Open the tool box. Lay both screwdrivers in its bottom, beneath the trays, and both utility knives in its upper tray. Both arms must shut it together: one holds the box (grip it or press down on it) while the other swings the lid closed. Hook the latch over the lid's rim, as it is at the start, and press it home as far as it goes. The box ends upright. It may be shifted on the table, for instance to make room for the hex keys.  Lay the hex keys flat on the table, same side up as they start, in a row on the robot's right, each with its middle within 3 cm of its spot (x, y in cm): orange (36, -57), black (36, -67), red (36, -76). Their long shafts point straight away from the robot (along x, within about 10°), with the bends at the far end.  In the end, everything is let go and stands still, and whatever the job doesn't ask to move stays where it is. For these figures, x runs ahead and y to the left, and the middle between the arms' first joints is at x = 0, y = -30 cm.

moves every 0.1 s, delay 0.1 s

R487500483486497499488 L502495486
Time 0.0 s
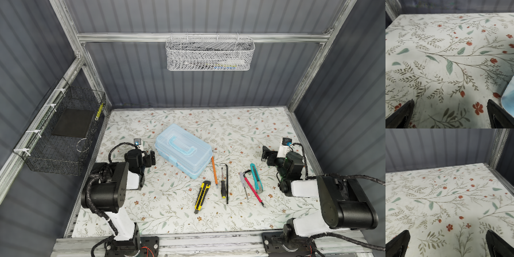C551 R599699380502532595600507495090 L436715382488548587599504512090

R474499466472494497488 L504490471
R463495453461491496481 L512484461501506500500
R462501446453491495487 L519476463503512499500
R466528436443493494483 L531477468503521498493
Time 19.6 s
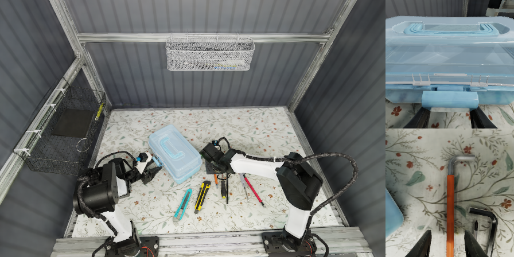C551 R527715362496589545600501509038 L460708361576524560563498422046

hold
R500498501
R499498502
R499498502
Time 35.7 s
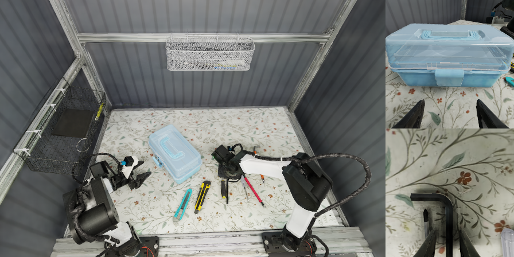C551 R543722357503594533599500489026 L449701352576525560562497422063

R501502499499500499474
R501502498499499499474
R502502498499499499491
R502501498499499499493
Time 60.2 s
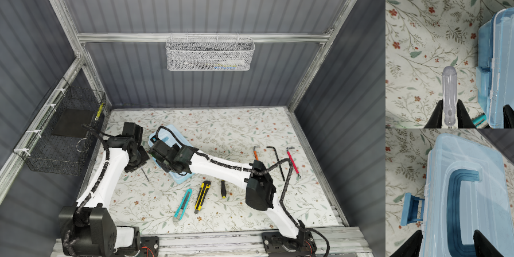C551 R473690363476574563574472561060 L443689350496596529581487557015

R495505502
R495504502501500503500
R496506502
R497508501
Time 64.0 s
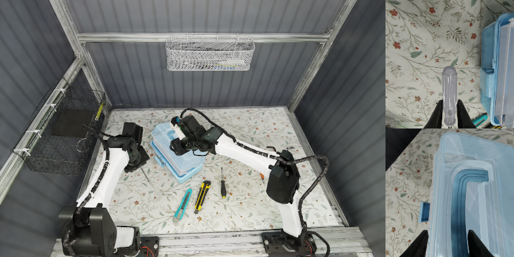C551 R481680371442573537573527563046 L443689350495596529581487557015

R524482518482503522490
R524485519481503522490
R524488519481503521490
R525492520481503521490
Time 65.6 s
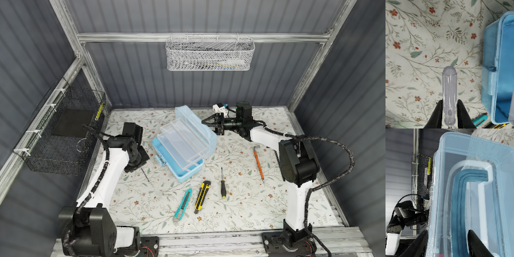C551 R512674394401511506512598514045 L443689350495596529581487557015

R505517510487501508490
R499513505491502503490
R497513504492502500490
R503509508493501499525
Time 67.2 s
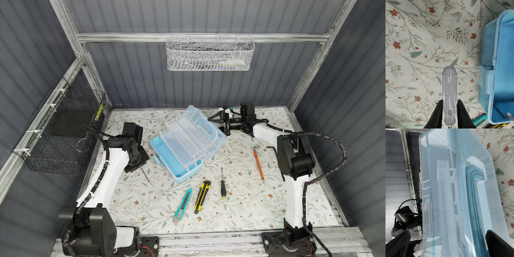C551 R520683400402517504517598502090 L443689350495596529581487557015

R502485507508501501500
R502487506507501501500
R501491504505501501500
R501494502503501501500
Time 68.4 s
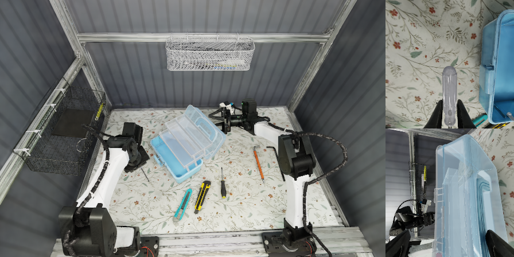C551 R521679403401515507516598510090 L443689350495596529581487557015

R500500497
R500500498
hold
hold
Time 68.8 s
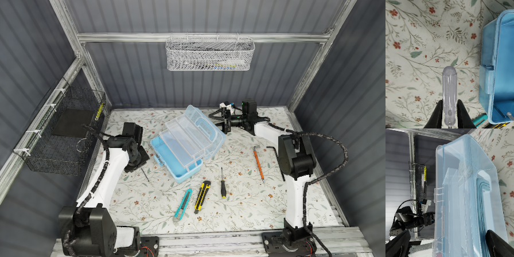C551 R521679403401515507516598510090 L443689350495596529581487557015

hold
R501506500501499497500
R503513501502499495500
R503518503504499493500
R503521506505500493500
R503525508505499492500
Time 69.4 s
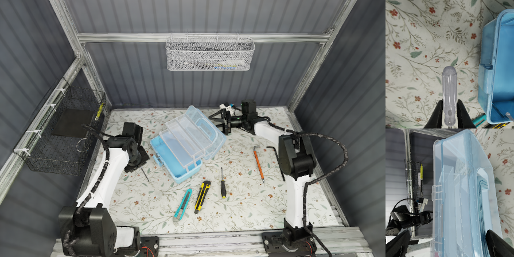C551 R521681402402519507519597512090 L443689350495596529581487557015

R503532509504499492500
R503540509502497493500
R504550509500495494500
R504557508498494494500
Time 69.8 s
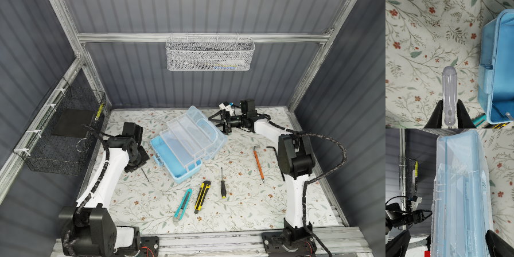C551 R522684403403523506524595518090 L443689350495596529581487557015

R504557505496492495500
R502553501496491496491
R500548499496491498491
R500545496496490500490
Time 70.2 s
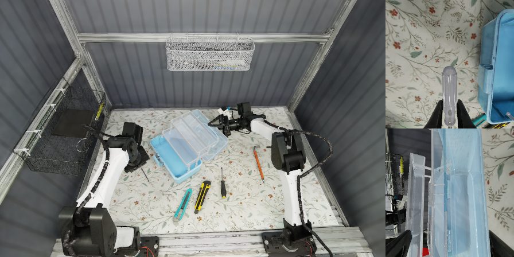C551 R523697406404529501529594518084 L443689350495596529581487557015

R500543495495490501494
R500534494496492502500
R501524493496494502500
R501516493496496503500
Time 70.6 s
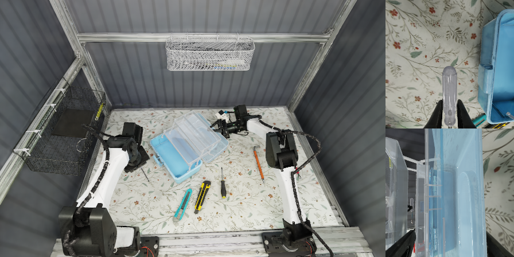C551 R522706406405532495530593519076 L443689350495596529581487557015

R501512496497496503500
R501514497496497503486
R502517498496497503486
R502519497496497503479
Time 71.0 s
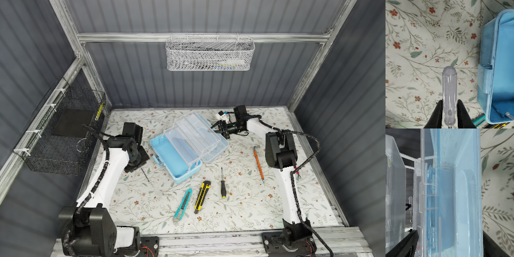C551 R523707406405532493530593520067 L443689350495596529581487557015

R501517498497498503486
R500513498497498503493
R500511498498498503500
R500511498498498503500
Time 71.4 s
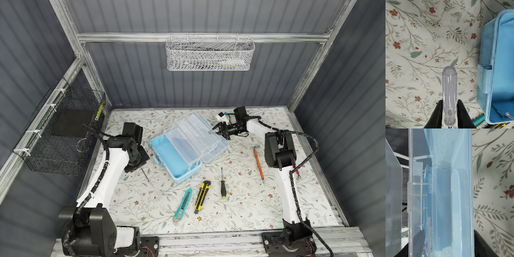C551 R523709406405531493530594519053 L443689350495596529581487557015

R500511498498498503500
R500511498498498503506
R500511498498498502500
R500510498498498502500
R500507498
R500505499
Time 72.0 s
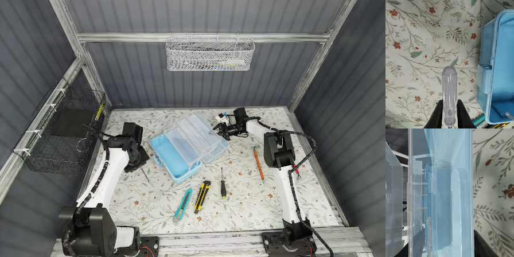C551 R523710405404528491526595517053 L443689350495596529581487557015

R500504499
R499503500
R499503500
R500503501
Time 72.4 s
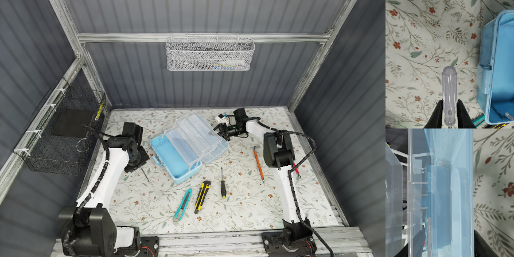C551 R523711405404528490526595517053 L443689350495596529581487557015

R501503501
R501502501
R500502501
R500502501
R500502501
R501502501
R501502501
R500502501
R500502501
R500502501
R501502501
R501502501
R500502501 L514500512501500498490
R500502501 L529499523502500496490
R500502501 L541499533503500495490
L544501538503498494490
L544503540503497494490
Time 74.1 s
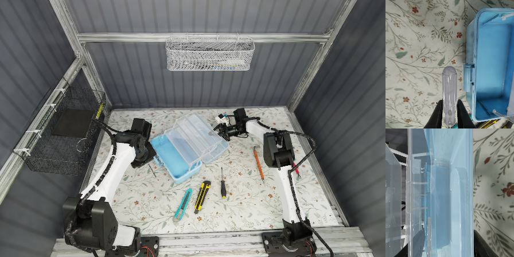C551 R523711405405528490526595517053 L452688356499595530583484554015

L543502541504496494490
L541509539504496494490
L537517536503496495490
L527529528502496496490
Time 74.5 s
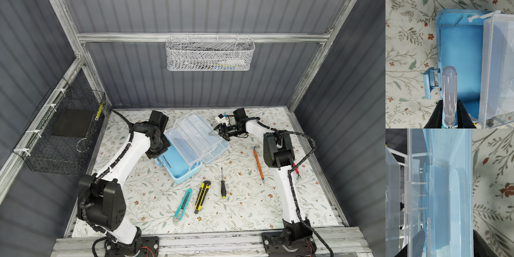C551 R523711405405529490527595518053 L466688367503594533581478554015

L520537523502497497490
L512542517502497498490
L508549511
L506549508
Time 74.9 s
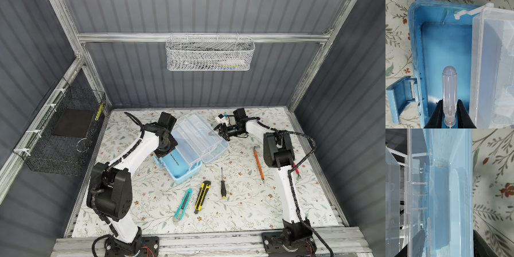C551 R523712405405529490527595518053 L472697372505594534580475555015

L506545508
L506539509
L505537508
L502529506
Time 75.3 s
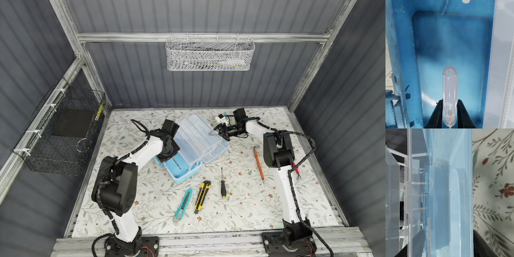C551 R523712405405529490527595518053 L473708373506594534579475556015

L501521504
L500514502
L499513501
L498514499
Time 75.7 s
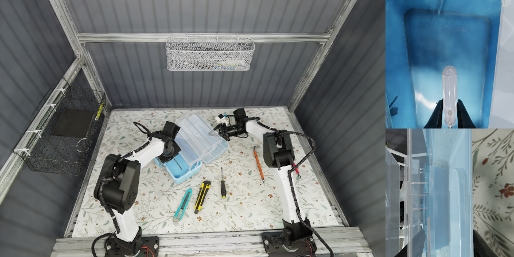C551 R523712405405529490527595518053 L474711375506593536579474555015

L498514498
L498513497
L498509498
L499504499
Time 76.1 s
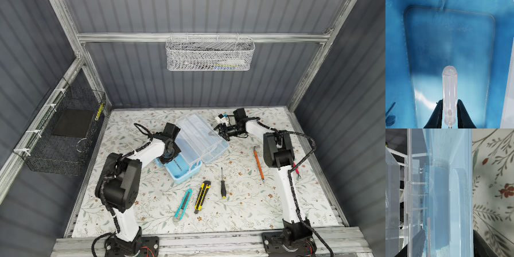C551 R523712405405529490527595518053 L474714375505594535579475556015

hold
hold
hold
hold
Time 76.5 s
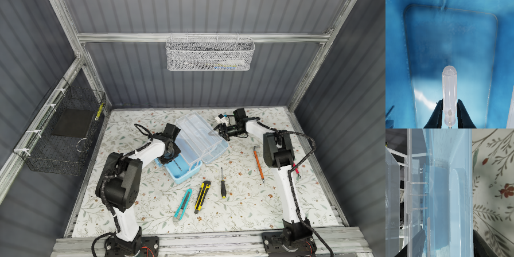C551 R523712405405529490527595518053 L474714375505594535579475556015

L500500500500500500514
L500500500500500500511
L500500500500500500509
hold
hold
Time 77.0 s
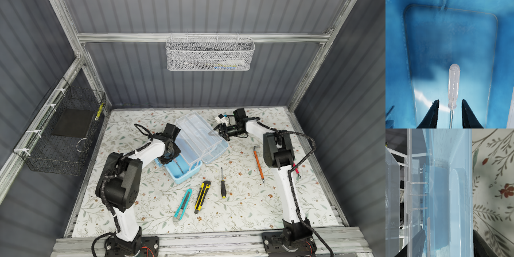C551 R523712405405529490527595518053 L474714375505594535579475556026

hold
L498478498
L496456497
L495434496
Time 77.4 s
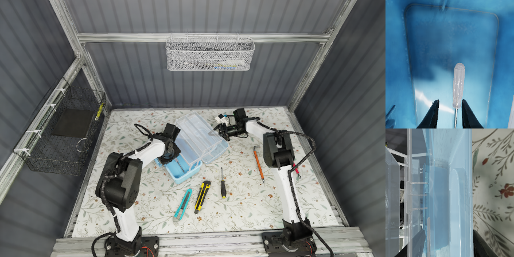C551 R523712405405529490527595518053 L473714374504594533579476557026

L496415497
L508415485501505500500
L519425471498509501500
L539453455494516504507
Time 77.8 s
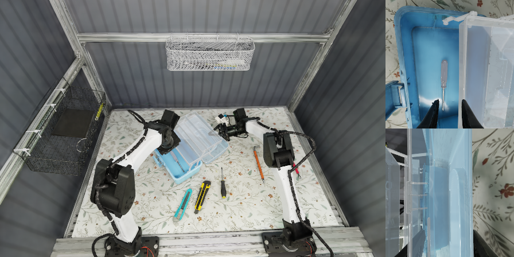C551 R523712405405529490527595518053 L475692376506592538579473554026

L554472447493520505507
L562485444493522505508
L562488448494522504505
L562490455496520504507
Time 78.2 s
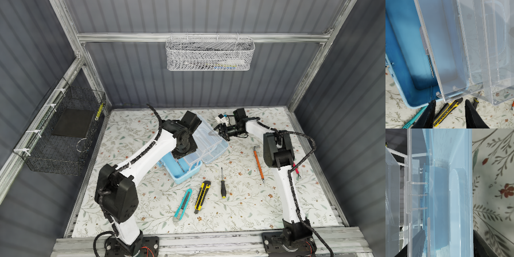C551 R523712405405529490527595518053 L496684361511595531591478535035

L562495458496520505505
L563499458495520506507
L563499458495520506505
L556509461493518508506
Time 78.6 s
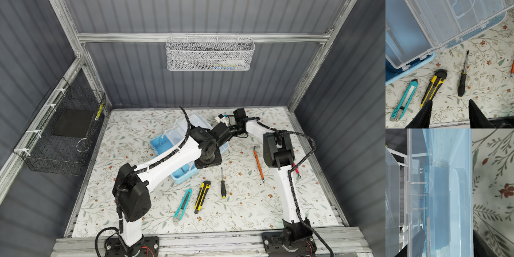C551 R523712405405529490527595518053 L521683347515596524598482511044

L548521464491516511500
L524541476490510515500
L505554486489505516500
L492554492491501513500
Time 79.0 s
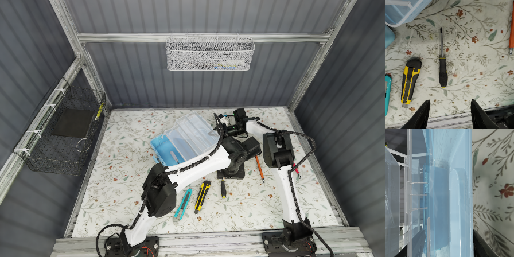C551 R523712405405529490527595518053 L538692337509598516600491495049

L490550497493500509500
L493547499496500504500
L498545501
L500531502
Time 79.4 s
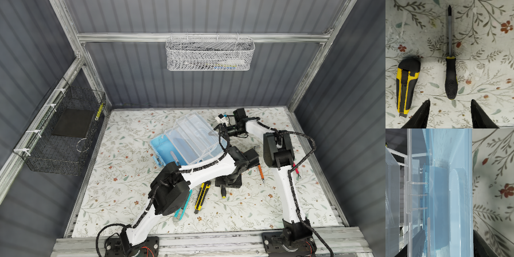C551 R523712405405529490527595518053 L536709335499600510600502494049

L502515504
L503504504
L500501503
L497501501
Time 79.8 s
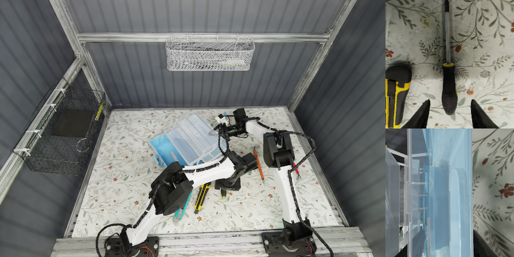C551 R523712405405529490527595518053 L537714335501599511600500494049

L496501500497500502500
L496501500497500502500
L497501499
L499499498
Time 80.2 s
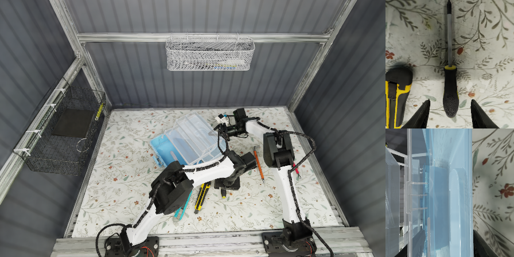C551 R523712405405529490527595518053 L536715336500600509600501495049

L500497498
L501497499
L501498499
hold
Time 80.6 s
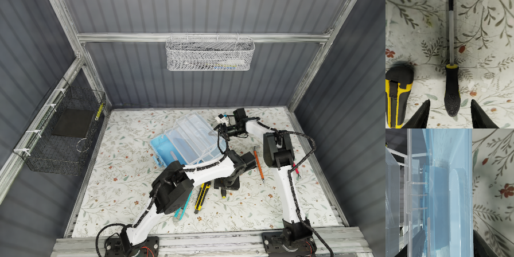C551 R523712405405529490527595518053 L536715336499600508600501495049

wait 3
L500506499
L500511498
L500514497
L499514498
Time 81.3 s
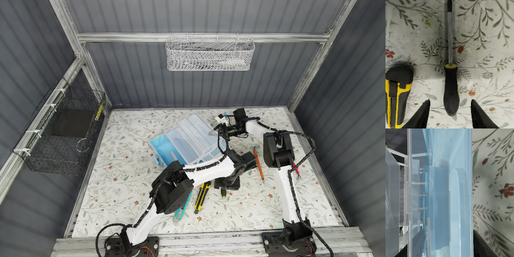C551 R523712405405529490527595518053 L536715336500600508600501495049

L499514498
L500515498
L499517497
L499518496500499501500
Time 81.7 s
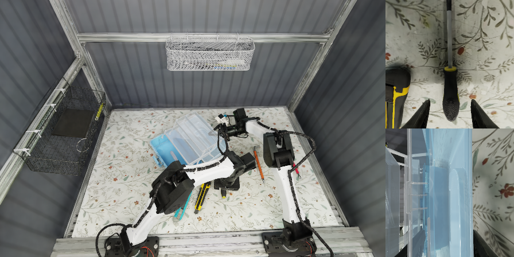C551 R523712405405529490527595518053 L536717336500600508600501495049

L499518496
L500515496
L500511496
L500509497
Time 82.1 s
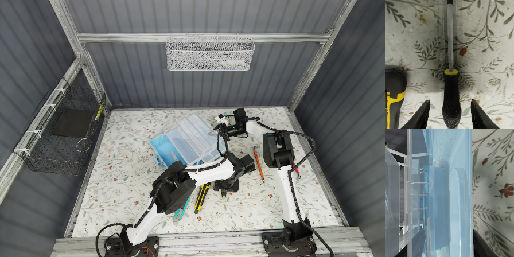C551 R523712405405529490527595518053 L536720335500600508600501495049

L499508497
L498508497
L498508497
L498507497
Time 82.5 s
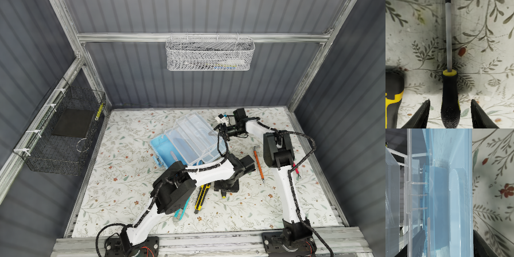C551 R523712405405529490527595518053 L536721335500600508600501495049

L499504499
L500502500
hold
hold
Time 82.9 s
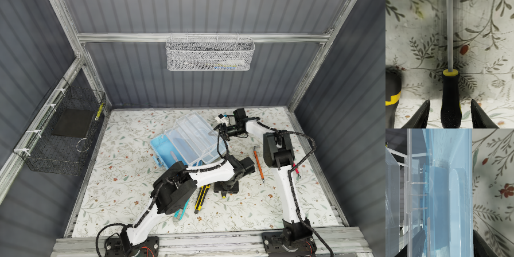C551 R523712405405529490527595518053 L536722334500600508600501495049

hold
hold
L499500501500500500460
L499500501500500500460
L499500501500500500470
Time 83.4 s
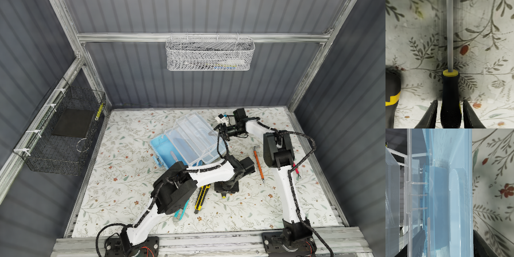C551 R523712405405529490527595518053 L536722334500600508600501496027

L499500500500500500477
L499500500500500500477
L499500500500500500477
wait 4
L499475495500500497490
L498449490500500493490
L498425485500500490490
